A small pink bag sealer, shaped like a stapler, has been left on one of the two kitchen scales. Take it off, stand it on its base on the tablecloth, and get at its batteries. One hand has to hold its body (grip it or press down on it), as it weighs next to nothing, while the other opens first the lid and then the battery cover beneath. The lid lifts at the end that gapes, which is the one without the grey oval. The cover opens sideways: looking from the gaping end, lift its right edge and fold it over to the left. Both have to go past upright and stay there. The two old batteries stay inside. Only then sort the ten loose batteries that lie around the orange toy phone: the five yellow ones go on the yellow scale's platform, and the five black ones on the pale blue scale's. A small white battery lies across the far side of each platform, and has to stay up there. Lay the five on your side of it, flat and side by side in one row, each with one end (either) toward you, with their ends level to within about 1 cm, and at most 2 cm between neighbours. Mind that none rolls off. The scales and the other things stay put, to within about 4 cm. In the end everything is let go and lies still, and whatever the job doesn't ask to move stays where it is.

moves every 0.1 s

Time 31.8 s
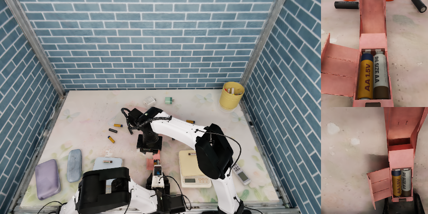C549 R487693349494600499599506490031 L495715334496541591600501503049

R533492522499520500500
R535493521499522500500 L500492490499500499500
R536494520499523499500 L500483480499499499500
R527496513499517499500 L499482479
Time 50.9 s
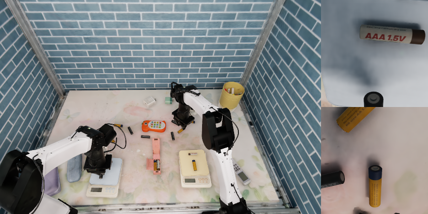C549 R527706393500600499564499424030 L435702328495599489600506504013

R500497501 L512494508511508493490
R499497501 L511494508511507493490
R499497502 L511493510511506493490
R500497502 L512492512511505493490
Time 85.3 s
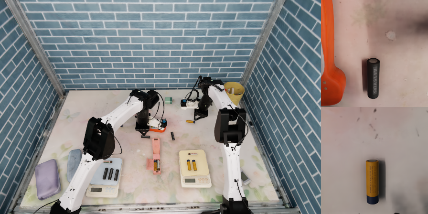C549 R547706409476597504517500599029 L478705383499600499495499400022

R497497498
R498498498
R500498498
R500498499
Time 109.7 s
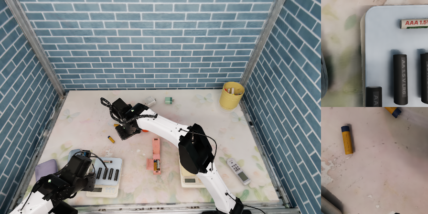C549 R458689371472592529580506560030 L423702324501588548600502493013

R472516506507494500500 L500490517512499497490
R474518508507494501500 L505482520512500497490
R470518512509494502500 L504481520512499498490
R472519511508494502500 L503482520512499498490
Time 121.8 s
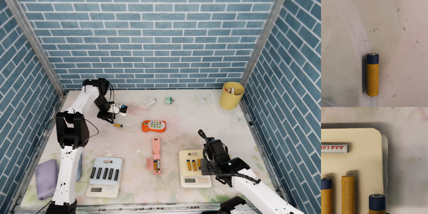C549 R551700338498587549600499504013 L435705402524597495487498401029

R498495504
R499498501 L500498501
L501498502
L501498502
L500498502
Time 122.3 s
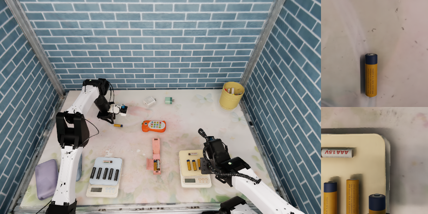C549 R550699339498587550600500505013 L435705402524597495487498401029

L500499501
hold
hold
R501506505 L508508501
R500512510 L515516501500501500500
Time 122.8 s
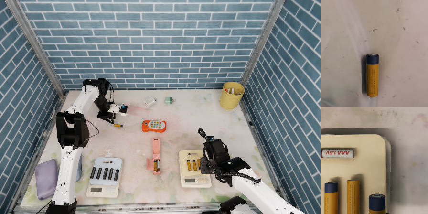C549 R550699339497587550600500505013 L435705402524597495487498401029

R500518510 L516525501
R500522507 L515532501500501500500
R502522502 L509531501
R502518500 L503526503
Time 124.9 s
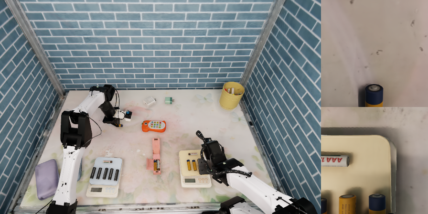C549 R550707342497587550600500505020 L440716402524597495486499401013

hold
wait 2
R500488499 L500488496
R500475499 L499475492
R503462490494502500500 L499459483500492500490
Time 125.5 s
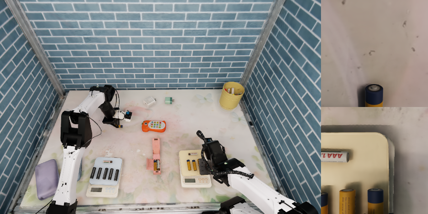C549 R550704341498587549600500505020 L440716400524597492486495401013

R506452482488505501500 L498443478502484500490
R519464487483506501500 L502432482505480500490
R532481494479507500500 L507426495509479499490
R536496499479506500500 L509438502509480499490
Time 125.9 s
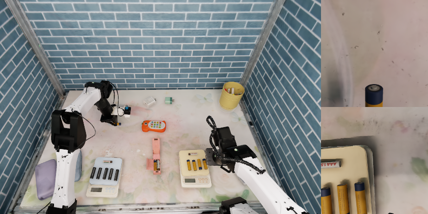C549 R557691342501591540600501495020 L441700394525597497503496400013

R531498505480501501500 L513457494504481500490
R529493511482499502500 L517468489503481500490
R529486517486499503500 L519472486503481500490
R530487518486499503540 L523473485505480501490
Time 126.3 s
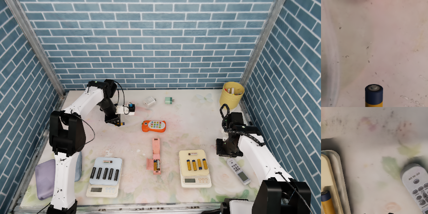C549 R569690347503597523599500489029 L447696389524597496519491402013

R530489515485500503540 L526474489508479501490
R530490514484500503533 L527477490509479501490
R528490513485500502512 L529479490510478501490
R527491510485501503506 L530481491510476501490
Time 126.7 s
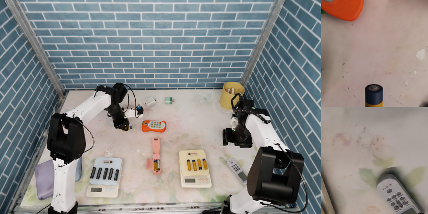C549 R579688354502599511599500485070 L457694381523597499533491406013

R523492506486501502500 L527481493510477501490
R513495500489500502500 L528480494511477500490
R504497494492499502500 L528480493511476500490
R499498490494498501500 L526480494511477500490
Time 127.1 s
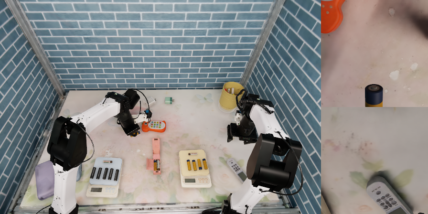C549 R585687358501600504599500484070 L467695373519598502550492414013

R500498493496499501500 L529480493511476499490
R500498496497499500500 L530480492510476499490
R500498496 L527481493510477499490
R501498498 L528480493510476499490
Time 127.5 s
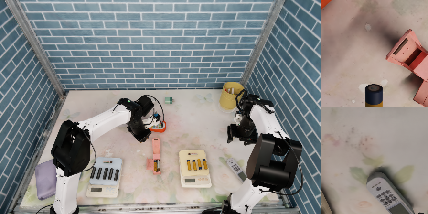C549 R584686357500600501599500485070 L480695365515599506566495425013

R501498499 L528480492510475498490
L526480494510476498490
L529480493511476498490
L531479494511475498490
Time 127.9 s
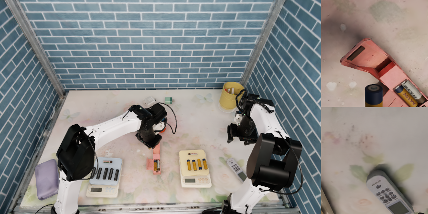C549 R584686356500600500599500485070 L490694357512599511579497439013

L530480496510476498490
L530486494509476499490
L528492492507475500490
L525493492507476501490
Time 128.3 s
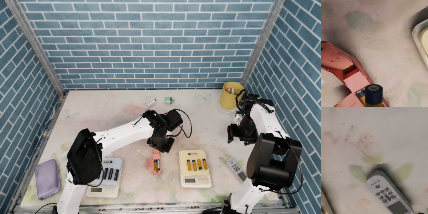C549 R585686356500600500599500485070 L503692351510598516589498454013

L527493490507476500490
L527493490507475500490
L523493492507476500490
L522499492507476501490
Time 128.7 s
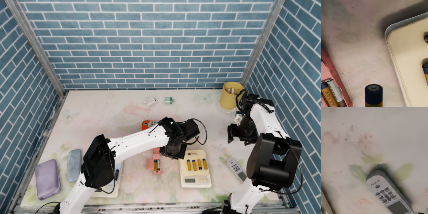C549 R585686356500600500599500485070 L514693344506598518596499472013

L519502494507477501490
L517503496507478501490
L510501500507483501490
L506499503507485501490
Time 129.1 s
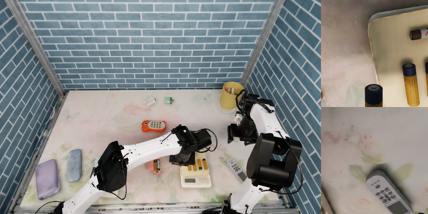C549 R585686356500600500599500485070 L521698339501598518599501488013

L504498505507487500490
L505498506507489500490
L505498505507491500490
L505497506507492500490
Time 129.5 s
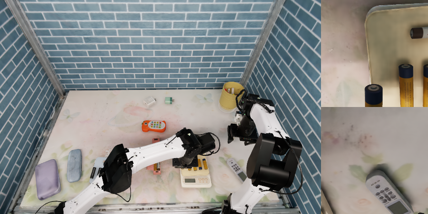C549 R585686356500600500599500485070 L523700337499598518600501497013

L504496507507493500490
L503496507507494500490
L503496507507494501490
L502496508507495501490
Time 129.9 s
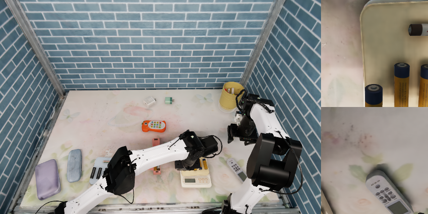C549 R585686356500600500599500485070 L525702336498598518600501502013

L501494509507496500490
L497492510507497501490
L497491511507498501490
L497491511507499501490
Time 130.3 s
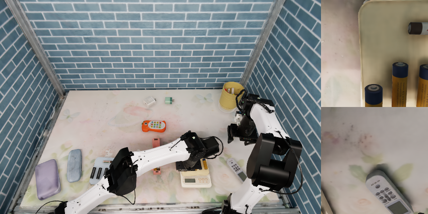C549 R585686356500600500599500485070 L525702336497598518600502504013

L498491511507499500490
L498492510507499500490
L499493507505499499490
L500494505503500499490
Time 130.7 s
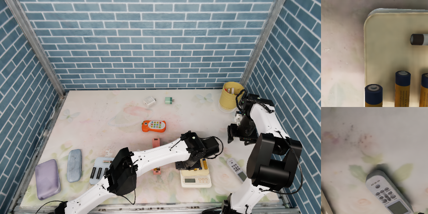C549 R585686356500600500599500485070 L525702338495597523600504505013

L501493502
L503492501
L503492501
L502492501
L502493500
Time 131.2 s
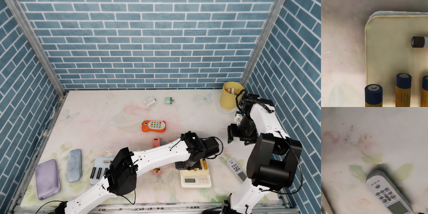C549 R585686356500600500599500485070 L525702338495597524600504505013

L502493500
L501496500
hold
hold
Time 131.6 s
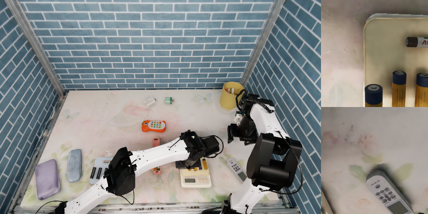C549 R585686356500600500599500485070 L525700338497597525600502505013

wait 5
L500508500
L499514500
L499520500
L500520500
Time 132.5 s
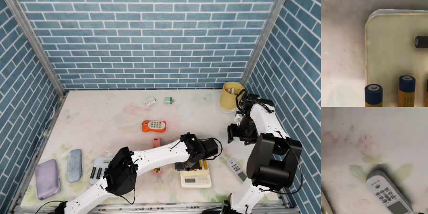C549 R585686356500600500599500485070 L524705338495597524600504505013

L503514501
L503510500
L503504500
L502504500
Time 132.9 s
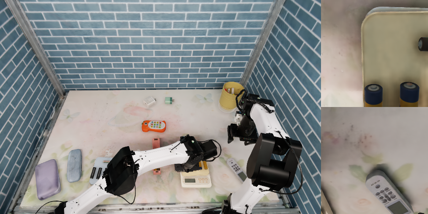C549 R585686356500600500599500485070 L525707338497597524600502505013

L501504500
L500504499
L499504499
L498504498
L498504499499500501514
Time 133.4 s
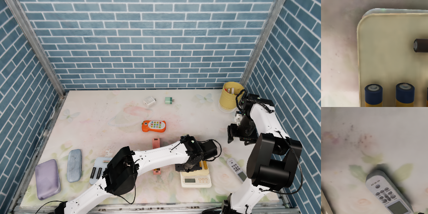C549 R585686356500600500599500485070 L525707338498597525600501505014

L498504498499500501505
L498503499
L498503499
L497503499
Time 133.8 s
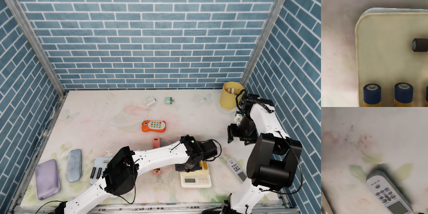C549 R585686356500600500599500485070 L525707338498597525600501505018

L498503499
L498503498
L498491499
L497479499
L499463487
L501455475
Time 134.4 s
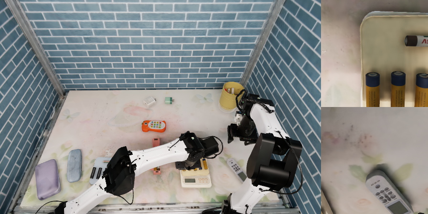C549 R585686356500600500599500485070 L526699337499597524600500505018

L498458467
L496461462
L494477474500498503500
L492493487500497504500
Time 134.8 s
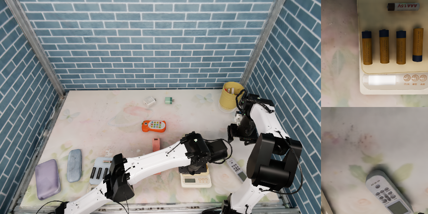C549 R585686356500600500599500485070 L527686327501597524600499502018

L492505497500497505540
L496505501500497503540
L499505503501498502532
L501505503501498501512
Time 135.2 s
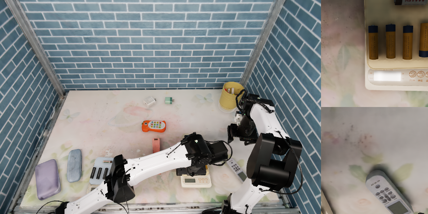C549 R585686356500600500599500485070 L526686326499597524600501503065

L499506502501498501507
L499504502
L499502502
L502498503
